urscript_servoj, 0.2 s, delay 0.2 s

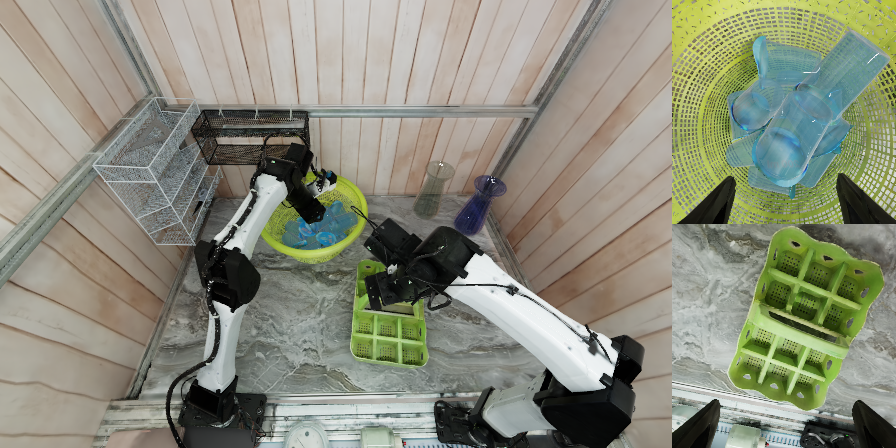R joints 49 91 96 -83 9 32, 222 -86 232, 24 6 -97, 28 -96 1, 94. L joints -17 132 140 -74 7 32, 499 132 191, 35 -23 -91, -75 -65 -12, 72. Camera -51 28 799, 63 4 -77, 6 -100 0
servoj([0.8624, 1.5827, 1.6688, -1.4464, 0.1520, 0.5576]) # right
rq_move(0) # right
servoj([-0.2914, 2.2952, 2.4357, -1.2931, 0.1263, 0.5640]) # left
rq_move(59) # left

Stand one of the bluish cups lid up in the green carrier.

servoj([-0.2867, 2.3870, 2.5680, -1.3349, 0.2416, 0.8935]) # left
rq_move(81) # left
